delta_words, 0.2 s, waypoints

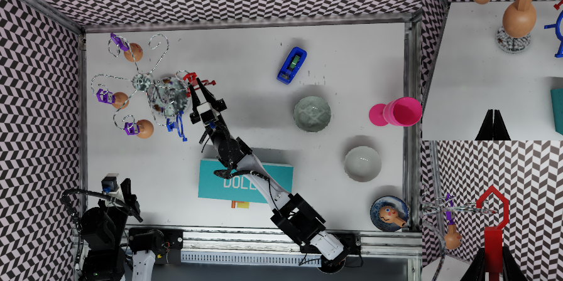R -121 797 129, -40 -33 86, 91 -1 42, 18. L -329 852 -145, -1 71 70, 100 0 0, 0. Camera 1071, -10 99 -2, 100 10 0

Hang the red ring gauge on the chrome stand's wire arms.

R right 2 up 1 away 1 tipaway 0 close 18 L tipaway 0
